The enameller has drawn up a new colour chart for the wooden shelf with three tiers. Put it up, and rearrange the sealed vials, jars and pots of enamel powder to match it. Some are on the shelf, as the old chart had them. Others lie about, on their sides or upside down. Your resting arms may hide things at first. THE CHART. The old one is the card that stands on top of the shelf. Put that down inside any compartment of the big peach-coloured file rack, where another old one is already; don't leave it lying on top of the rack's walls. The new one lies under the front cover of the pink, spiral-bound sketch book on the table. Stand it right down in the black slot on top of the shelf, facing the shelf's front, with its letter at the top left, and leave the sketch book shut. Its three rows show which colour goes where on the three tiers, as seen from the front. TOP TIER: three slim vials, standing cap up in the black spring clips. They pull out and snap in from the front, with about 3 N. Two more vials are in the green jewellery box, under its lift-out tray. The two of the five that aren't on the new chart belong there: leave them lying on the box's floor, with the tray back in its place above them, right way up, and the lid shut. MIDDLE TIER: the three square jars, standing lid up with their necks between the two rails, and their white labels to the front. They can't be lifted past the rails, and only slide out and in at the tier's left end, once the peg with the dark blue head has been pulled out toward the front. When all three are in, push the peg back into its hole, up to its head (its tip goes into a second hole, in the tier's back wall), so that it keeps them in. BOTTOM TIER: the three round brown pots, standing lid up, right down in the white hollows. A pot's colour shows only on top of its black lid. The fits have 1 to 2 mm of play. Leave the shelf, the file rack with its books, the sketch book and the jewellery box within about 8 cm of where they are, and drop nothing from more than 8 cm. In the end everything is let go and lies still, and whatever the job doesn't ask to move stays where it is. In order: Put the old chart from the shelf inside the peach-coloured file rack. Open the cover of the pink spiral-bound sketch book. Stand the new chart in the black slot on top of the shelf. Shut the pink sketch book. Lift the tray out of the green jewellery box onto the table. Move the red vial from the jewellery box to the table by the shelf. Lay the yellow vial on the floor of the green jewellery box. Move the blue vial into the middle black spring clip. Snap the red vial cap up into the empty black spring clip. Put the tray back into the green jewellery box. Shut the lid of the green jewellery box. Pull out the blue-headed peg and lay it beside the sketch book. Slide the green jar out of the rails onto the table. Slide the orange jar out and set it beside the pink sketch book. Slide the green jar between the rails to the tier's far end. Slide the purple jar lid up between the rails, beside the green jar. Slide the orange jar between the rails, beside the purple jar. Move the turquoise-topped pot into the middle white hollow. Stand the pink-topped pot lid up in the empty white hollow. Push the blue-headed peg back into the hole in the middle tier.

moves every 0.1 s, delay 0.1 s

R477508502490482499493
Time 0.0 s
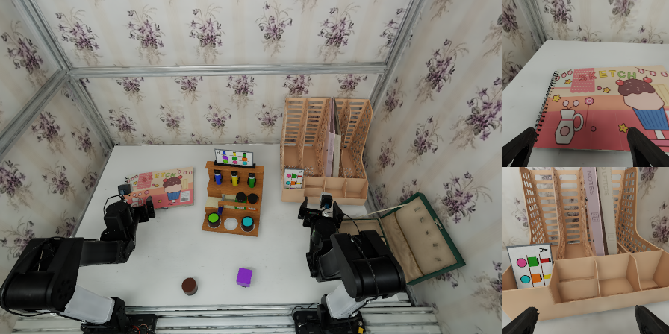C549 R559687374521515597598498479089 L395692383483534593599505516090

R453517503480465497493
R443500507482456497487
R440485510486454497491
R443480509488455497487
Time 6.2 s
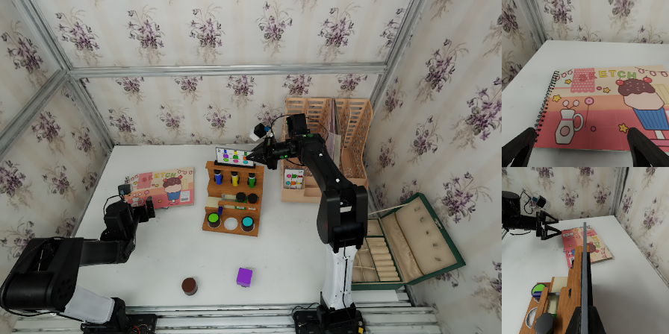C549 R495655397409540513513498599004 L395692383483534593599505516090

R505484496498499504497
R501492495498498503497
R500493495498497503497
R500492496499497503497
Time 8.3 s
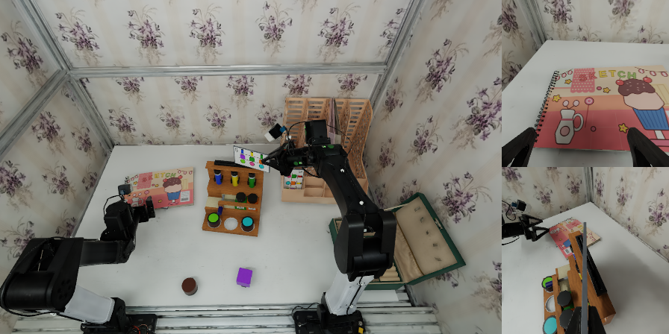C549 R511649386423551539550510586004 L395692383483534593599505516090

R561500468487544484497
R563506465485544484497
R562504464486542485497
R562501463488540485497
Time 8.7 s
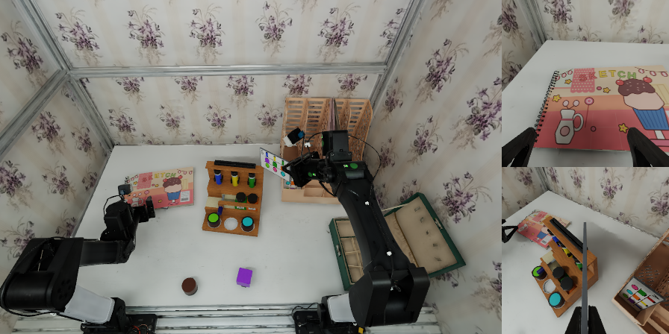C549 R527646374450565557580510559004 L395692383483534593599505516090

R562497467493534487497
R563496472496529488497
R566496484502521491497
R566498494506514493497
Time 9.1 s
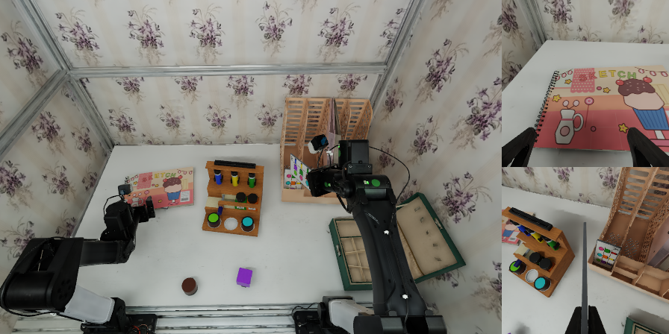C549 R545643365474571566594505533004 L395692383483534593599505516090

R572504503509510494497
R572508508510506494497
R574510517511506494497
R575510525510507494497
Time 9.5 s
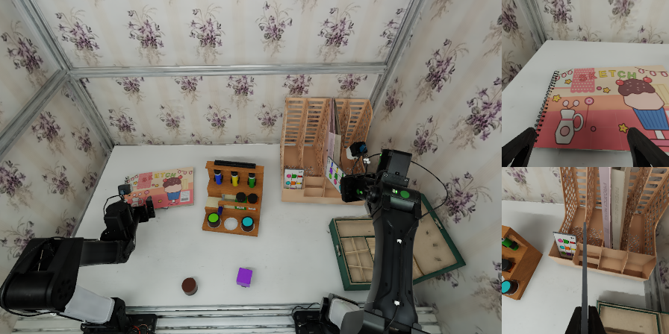C549 R568647364486570570599503517004 L395692383483534593599505516090

R569518538506509494497
R563523547504511494497
R545525557501510495497
R536523563500510494497
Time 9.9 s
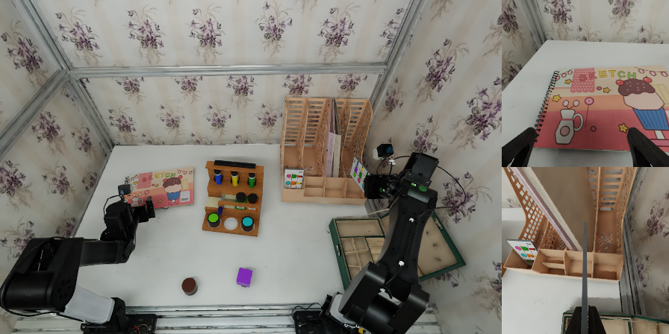C549 R590660375494570571600504505004 L395692383483534593599505516090

R529519568500511494497
R526515571501510493497
R525513571502510493497
R525513570502509493497
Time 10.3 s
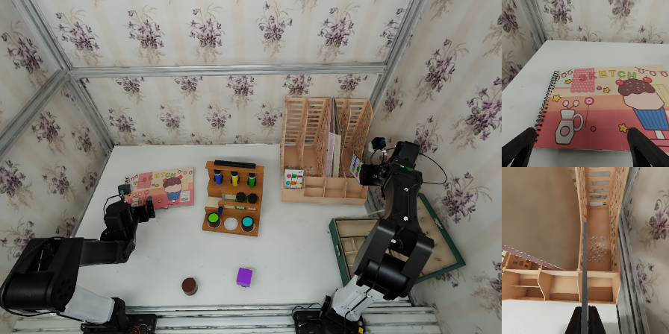C549 R595670392497575566600505500004 L395692383483534593599505516090

R520513561503507494497
R515513552504505494497
R510514539503504495497
R508515534502503495497
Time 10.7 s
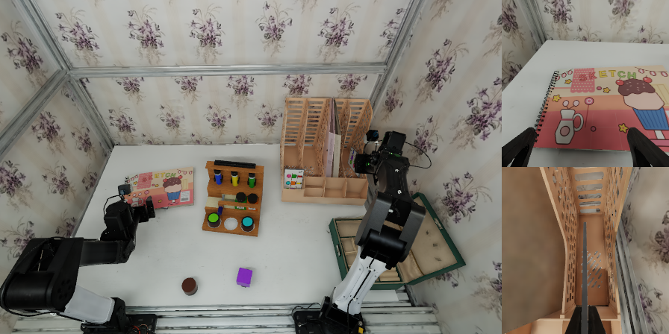C549 R600680410500576564600504496004 L395692383483534593599505516090

R507507525503502495497
R507499517504502495497
R507492512504502495497
R507489511504502495497
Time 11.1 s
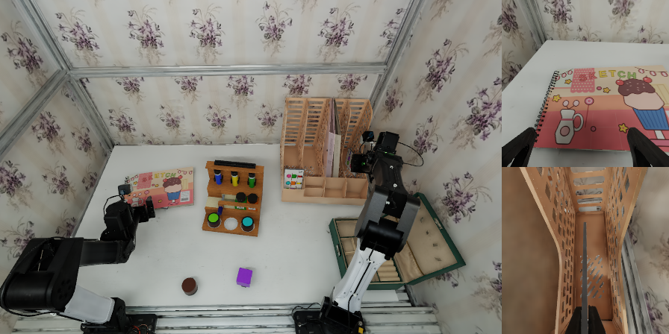C549 R600685413499577563600505495004 L395692383483534593599505516090

R506490510504502495497
R506491509504502495497
R505494508503502496497
R503496506502501497497
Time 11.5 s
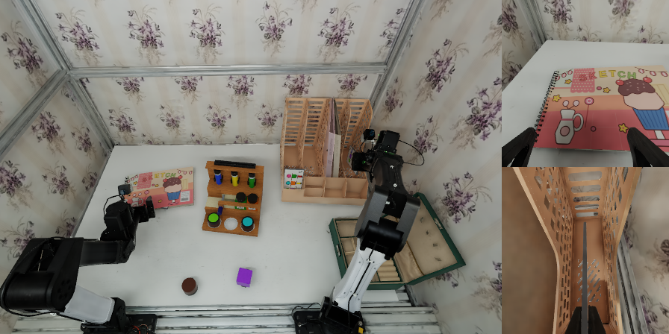C549 R601683415502576565600502494004 L395692383483534593599505516090

R502497504
hold
hold
R499502500
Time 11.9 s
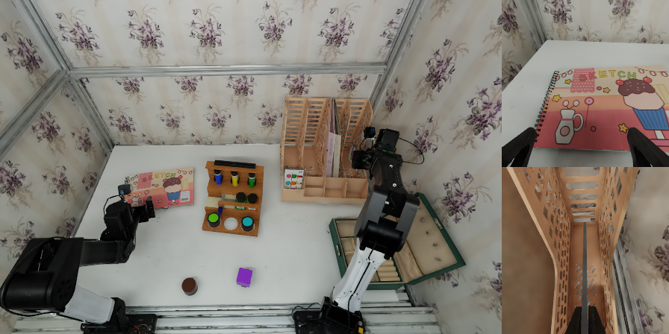C549 R602682416504575566600500493004 L395692383483534593599505516090

hold
hold
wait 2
R501507502502501499497
R502513506504502498497
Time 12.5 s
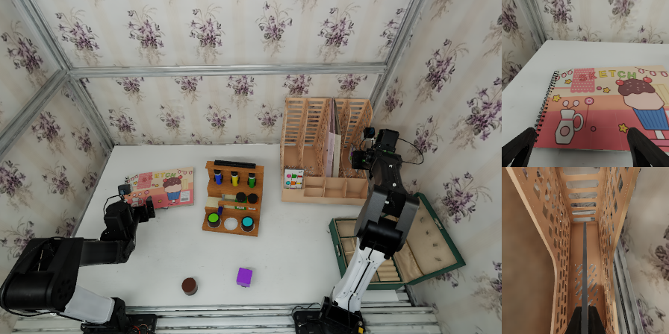C549 R602682416504575566600500493004 L395692383483534593599505516090

R500525503503502499497
R497536498500502500497
R497534497
R498528497498502501497
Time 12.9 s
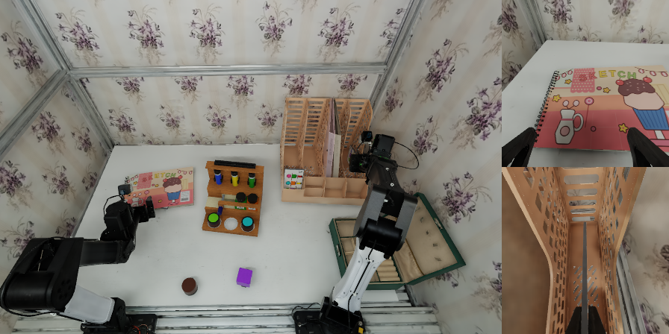C549 R601688417506573568600499492004 L395692383483534593599505516090

R499523497
R499522495498501501497
R499519494
R499515495
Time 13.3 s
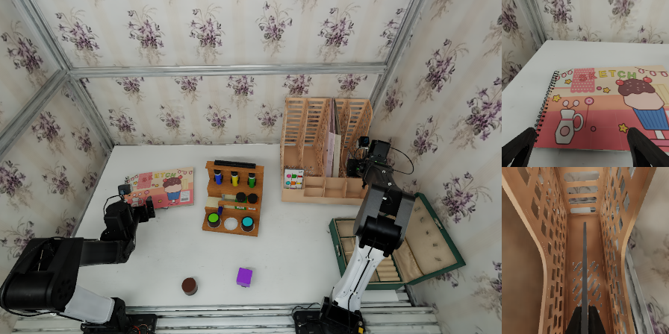C549 R601694417506574567600499492004 L395692383483534593599505516090

R499511495
R499509495
R499509495
R499510494
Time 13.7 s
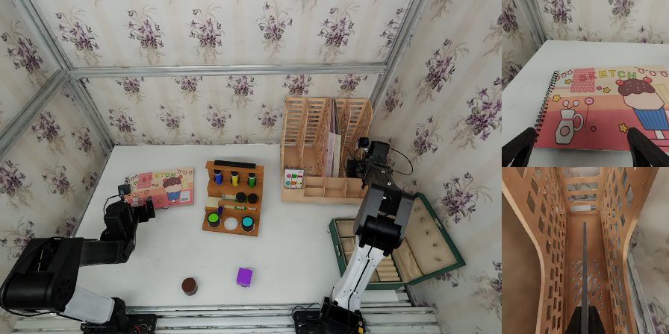C549 R601695417506574567600499492004 L395692383483534593599505516090

R499508495
R500506496
R499506495
R499505495
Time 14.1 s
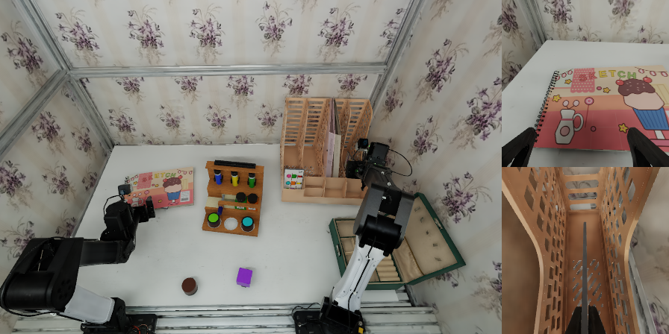C549 R601696417506573568600499492004 L395692383483534593599505516090

R499505495
R499505495
R499505495
R499505495
R499505495
R499504496
R499505496
R499504496
R499504496
R499504496
R499503497
R499503497
R499503497
R499503497
R499503497
R499503497
R499503497
R499503498
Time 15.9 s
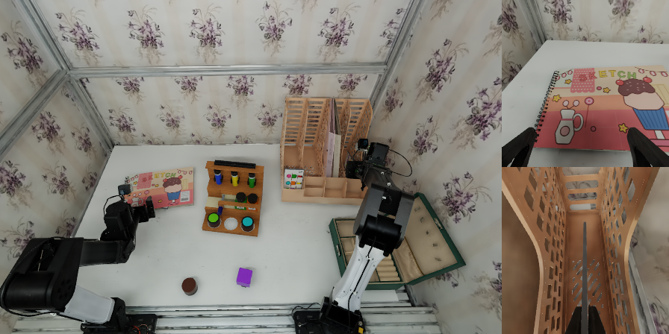C549 R601696417506573568600499492004 L395692383483534593599505516090

R499503498
R499503498
R499503498
R499503499
R499503499
R499503499
R500503499
R500503499
R500502499
R499503499499500500522 L509491502504509515483
R499502499499500500522 L519482503508517529483
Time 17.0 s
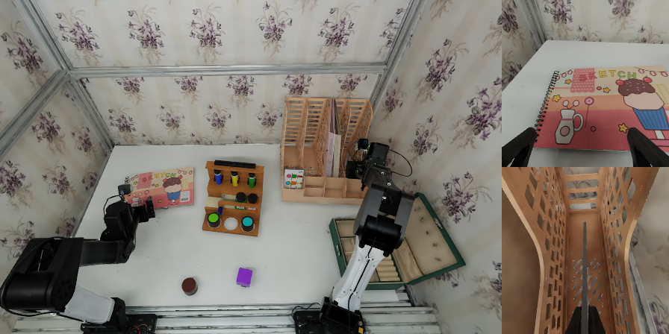C549 R600697415505576565600500491008 L395692383483533593599507516082

R500499502501500500517 L525485501509522538478
R504497504 L531491499507525541487
R502492493500500500500 L532495497506525541493
R500487483499500501500 L532496496505525540500
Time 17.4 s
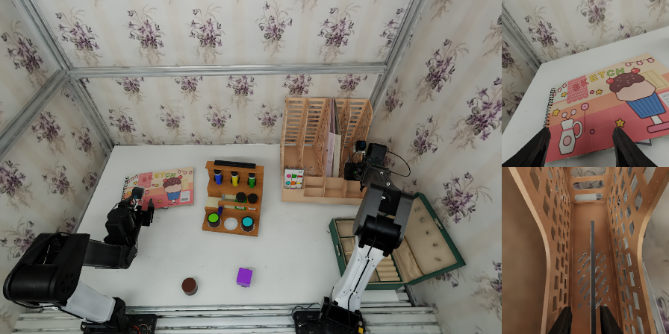C549 R598697415504576565600501493025 L403691382494525597591540495061

R498475471498500501500 L531497496505525540500
R498464463498500501500 L531501495504525540500
R499452461 L531504494504525539500
R500443462 L532506493503526539500
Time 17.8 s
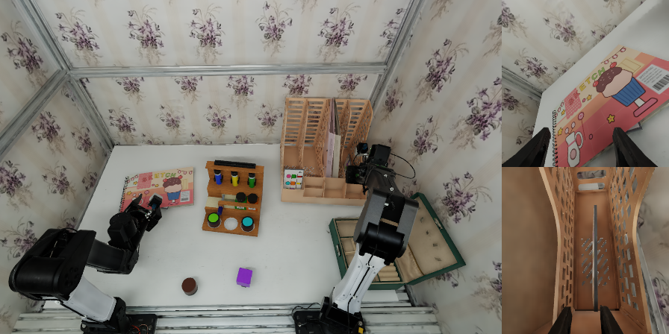C549 R596693405502580560600503493025 L410692380507523597571567480061

R496436463506500498500 L531506493503526539500
R494423470514499495500 L531506493503526539500
R483416474522495494500 L531508493504525537500
R475416477526491493500 L530509493504525536500
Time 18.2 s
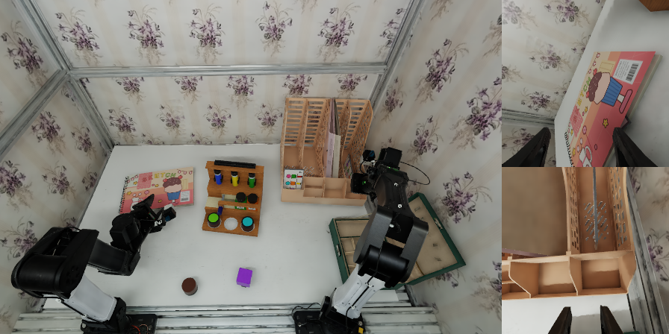C549 R592685386499586551599507490025 L419694378521525595536588469061

R462422482532484494500 L527509497505521530500
R452427488536479494500 L524510501504518525500
R445436491538475495500 L518510508504513516500
R441438495539474495500 L513508515504508509500
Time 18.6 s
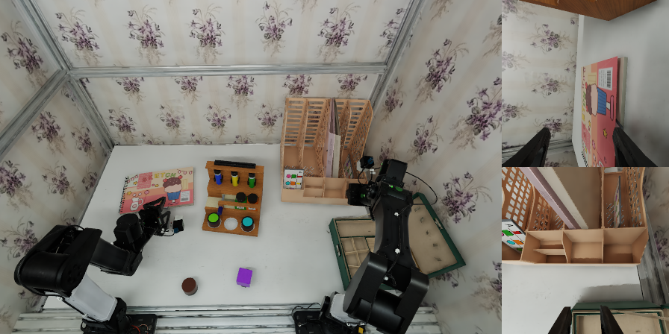C549 R579673370492579561600510501025 L426698376531529591504595468061

R451443501536477495505 L509511517502505505500
R462446504533482494505 L507512518500503502500
R481449513529488493500 L506506513501503501500
R492452519526492493500 L505501508
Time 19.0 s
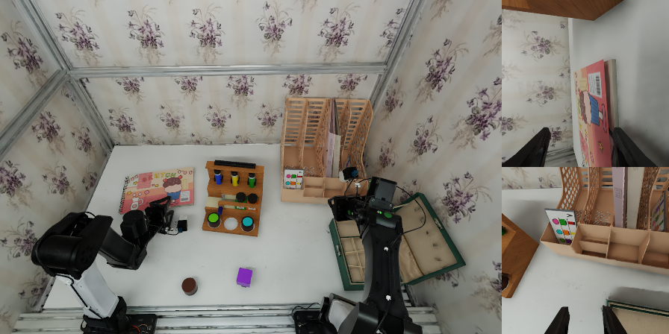C549 R562670361477569569597511521029 L428704381532532589497594467061

R499452524524495493500 L505498503502503500500
R501453524524496493500 L504497503
R501454524523496493500 L504497503
R502454523523496493500 L504498503
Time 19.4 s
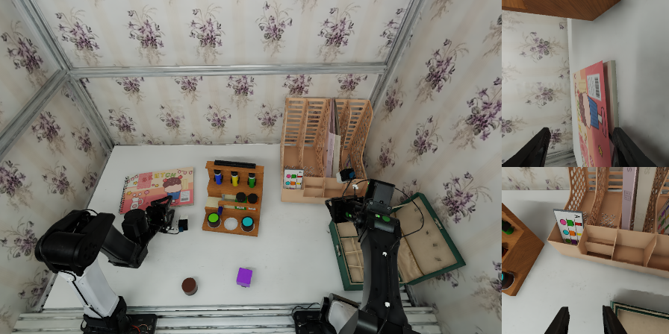C549 R561669362476567570597511523029 L428703381533532589497594467061

R502456522522496493500 L503498502
R504460520520498494500 L502500501
R504465518517499494500
R505473515513500495500
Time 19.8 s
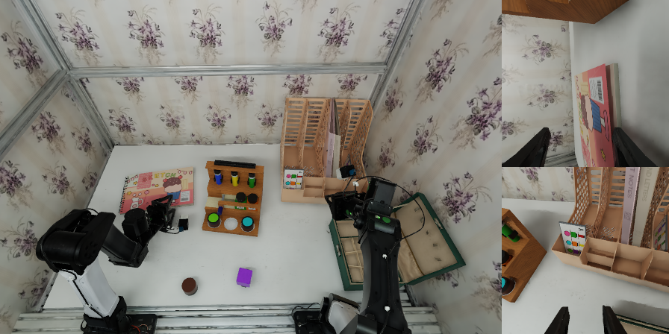C549 R561664364475561575596506526029 L429703382535531589496595468061

R505481512510500496500
R505488509506500498500
R504494506504501499500
R503497503
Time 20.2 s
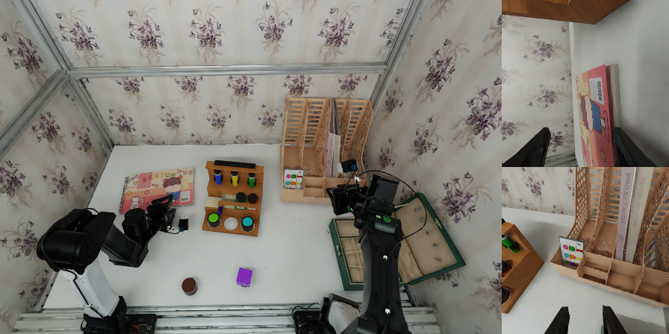C549 R561658367477555580596500528029 L429703382535531589496595469061

R503501501
R502503500
R501504499
R501504499
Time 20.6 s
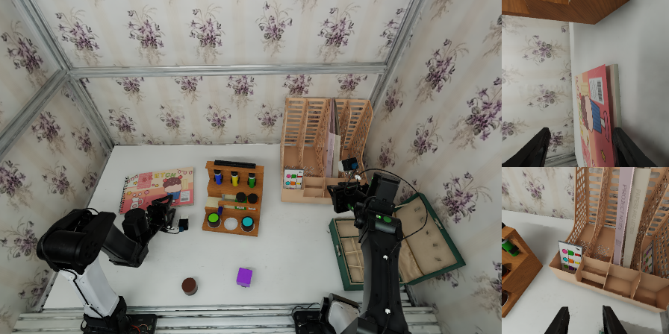C549 R561657368477553581596499528029 L429703382535531589496595469061

R501504499
R501504499
R500504499
R500504499
R500504499
R501504499
R501504499 L501501503
R500504499 L502503506501499500500
R500504499 L503505508
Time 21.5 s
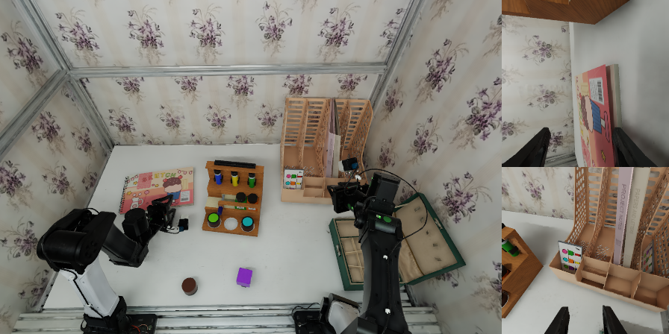C549 R561657368477553581596500527029 L429703383535531589496595469061

R500503499 L502507508
R500503499 L499504508
L496502508500499500500
L496503507
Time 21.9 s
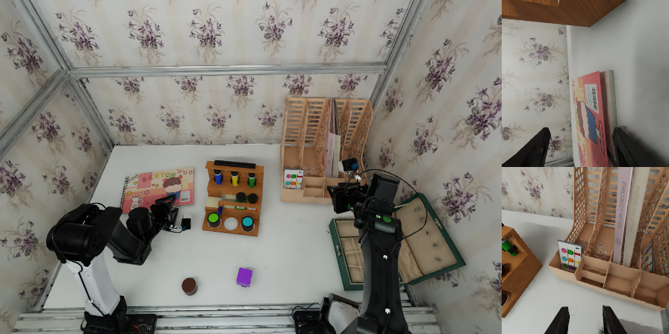C549 R562658368477554581596500527029 L431706384536531588496595468061

L495505507498498500500
L496509506497499500500
L496508506497499500500
L495507506497499500500
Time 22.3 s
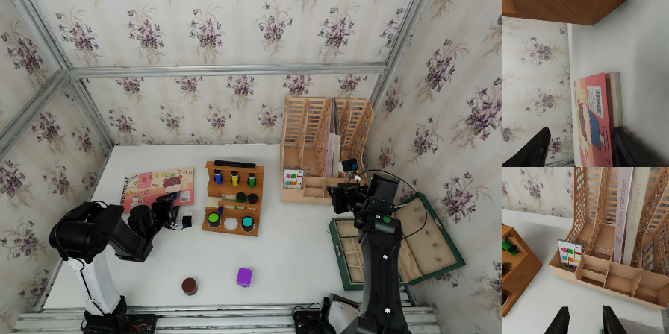C549 R562658367477554581596500527029 L431706387536530588496595469061

L495506505497499500500
L494503506497499500500
L494501507
L493499507499497499500
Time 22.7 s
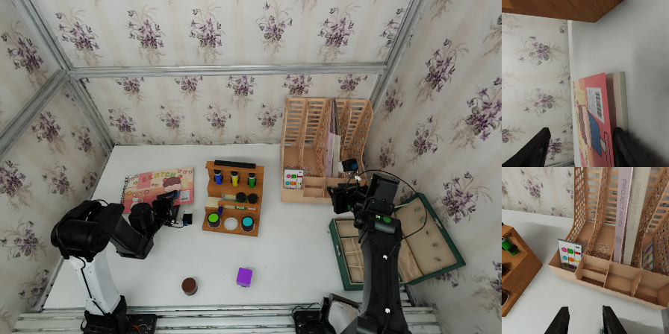C549 R562658367477554581596500527029 L431706390536530588496595469061

L492495508500496498500
L490490508502495496500
L488486509504493495500
L487484509504490492500
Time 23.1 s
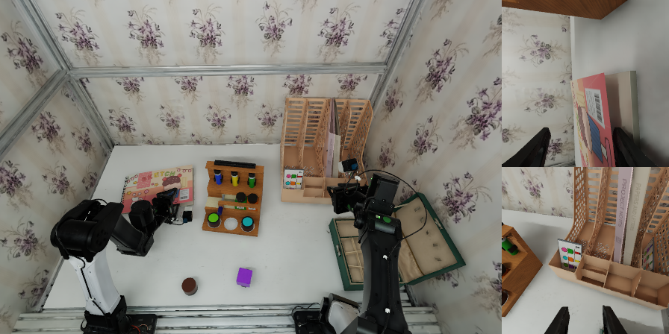C549 R562658367477554581596500527029 L431704391536529589498595470061

L487481509504488490500
L486480508501486486500
L486480506499485481500
L480478502494484474500
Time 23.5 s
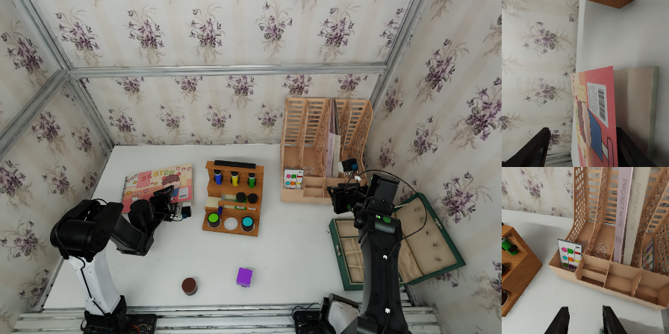C549 R562658367477554581596500527029 L428702393529526592511595470061

L475478498489483468500
L466473496488481463495
L458471495488479460495
L452474493491475459493
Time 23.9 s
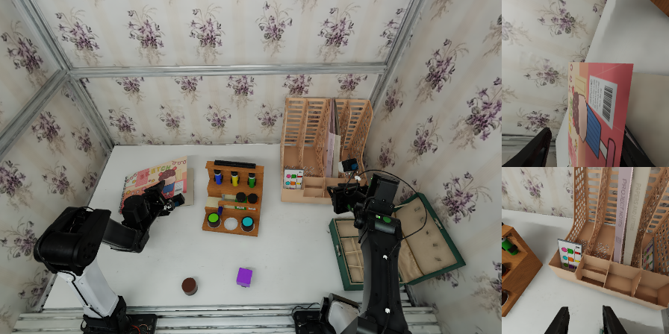C549 R562658367477554581596500527029 L420691394523524594544584468057

L451476492493472460500
L453479491496471461493
L454480491498470462495
L453481490500470462493
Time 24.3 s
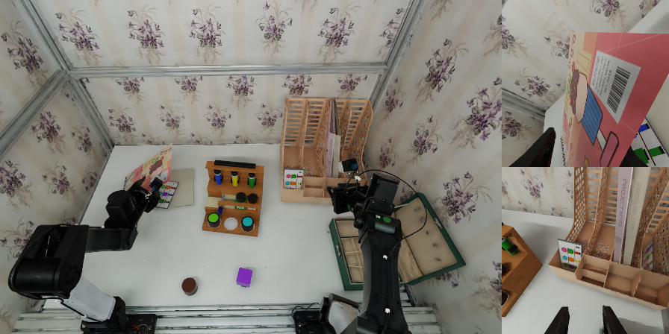C549 R562658367477554581596500527029 L409682394510521597574564479050

L451482489502470462495
L448482488504471462493
L447481488506472462495
L447482489508476462493
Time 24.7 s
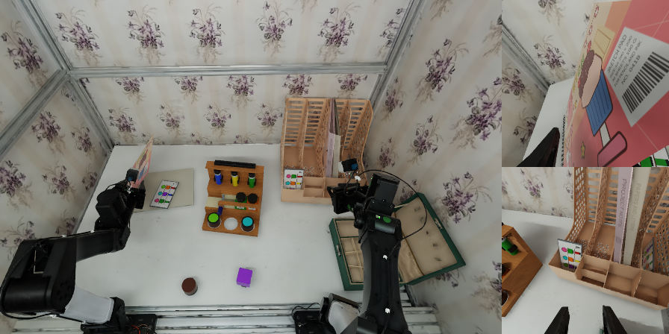C549 R562658367477554581596500527029 L393676391489520597595529505040

L448483490510479463495
L447486490512481467492
L449488490513484470495
L453490491512487476500
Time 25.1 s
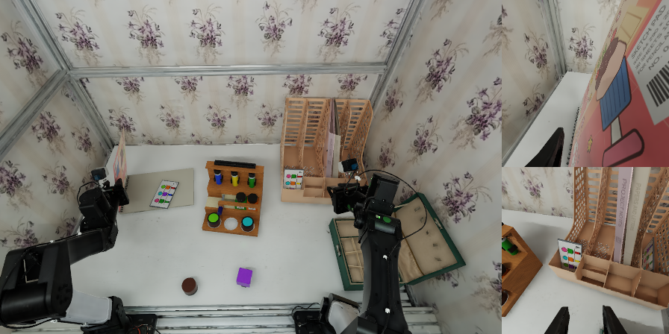C549 R562658367477554581596500527029 L378674389475519595597500525032

L457492493512489480500
L463498496511491483500
L467502496510492485500
L472505497510494486500
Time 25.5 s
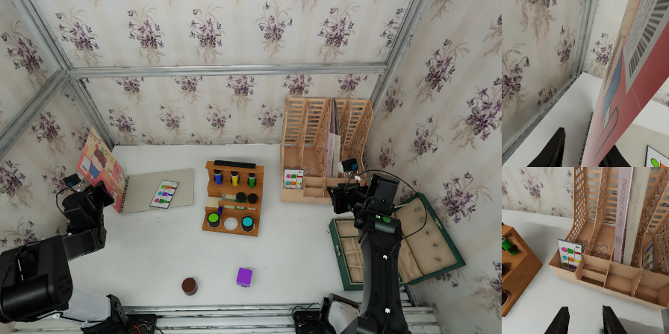C549 R562658367477554581596500527029 L363675386466517592590478537031

L474506496509494488500
L477508494509494489500
L479508492508494489500
L484510482507494492500
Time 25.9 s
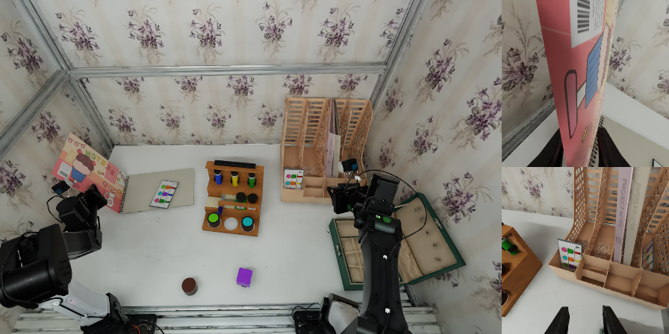C549 R562658367477554581596500527029 L355679385462516591583464542031

L488513472504494493500
L495516464501495495500
L498513462499495497500
L500502473501497499500
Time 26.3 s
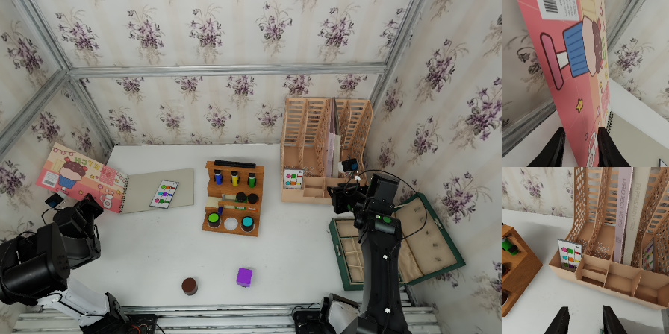C549 R562658367477554581596500527029 L352688375457521588577457547031

L500492485503498501500
L499489494504499502500
L499492495503499501500
L499494495
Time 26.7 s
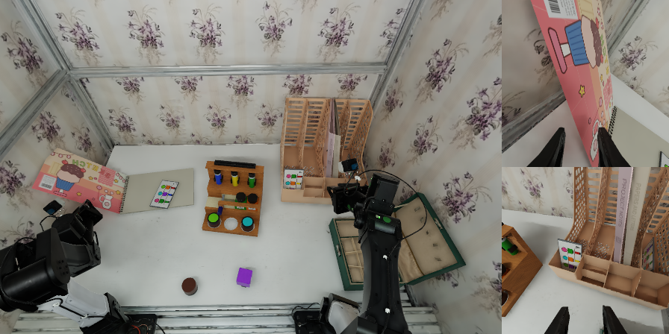C549 R562658367477554581596500527029 L352687373457520588577457548031

L499495495
L498495495
L498496497
L499498498
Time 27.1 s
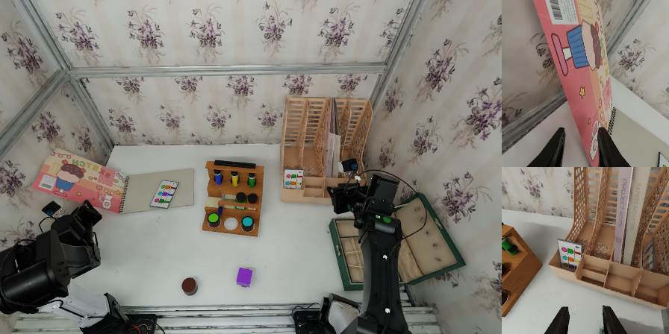C549 R562658367477554581596500527029 L352685372456518588576456547031

hold
hold
hold
hold
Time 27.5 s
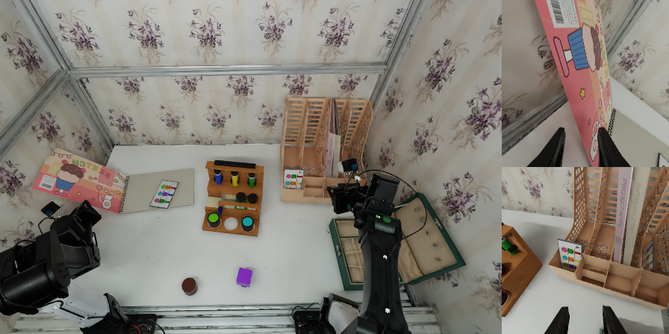C549 R562658367477554581596500527029 L352685372456518588576456547031

L518522494482506498512
L535544488464513495512
L546541487457518496519
L551536488456521497513
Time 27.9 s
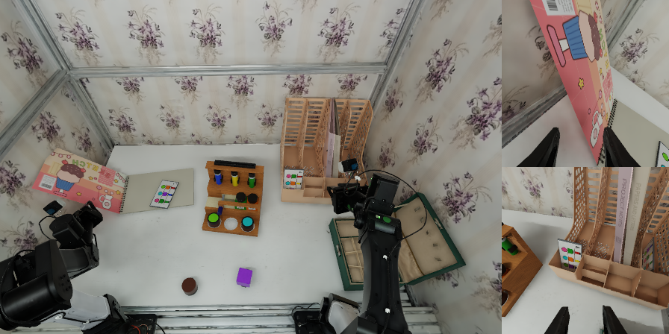C549 R562658367477554581596500527029 L356687370460528587579462549045

L551526489457521499521
L551519488458521501515
L551516491458522502525
L550513492458523503517
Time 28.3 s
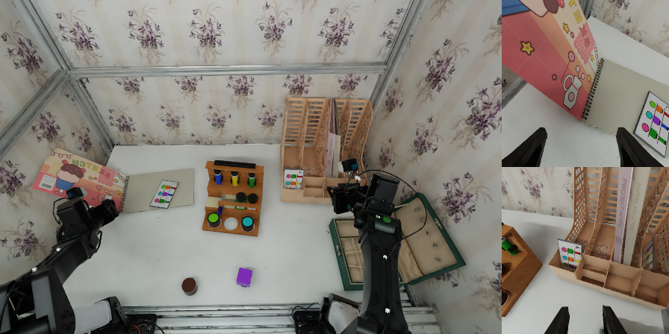C549 R562658367477554581596500527029 L371688372478555581589477539072

L548515496457523504513
L547519499455523504500
L545525502454523504500
L543525504454523505500
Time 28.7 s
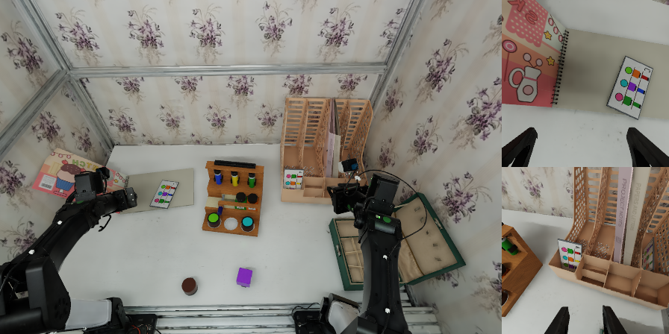C549 R562658367477554581596500527029 L388686379495578563597490520089

L540524507455523505500
L538522509456523505500
L534519514462521505500
L531517516467519505500
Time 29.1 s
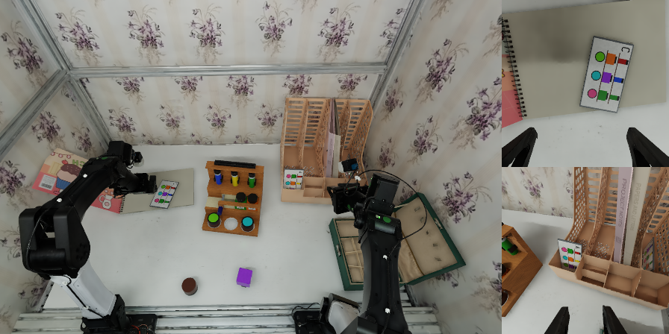C549 R562658367477554581596500527029 L404691395504595530600497497089

L525521517476515505500
L520525519483511505500
L511533503486507504500
L504538491487504504500
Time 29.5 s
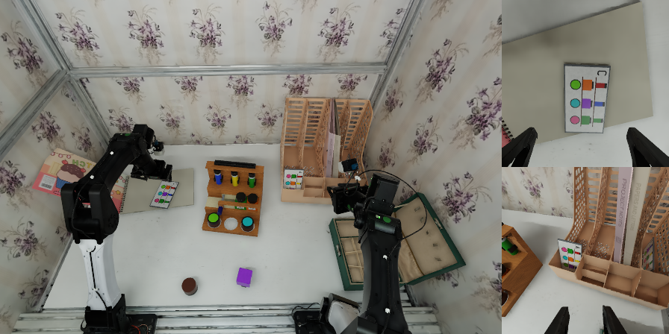C549 R562658367477554581596500527029 L411695406505598520599497486089

L500530483488503504500
L500522486491502503500
L500516489492502503500
L500515489492502503500
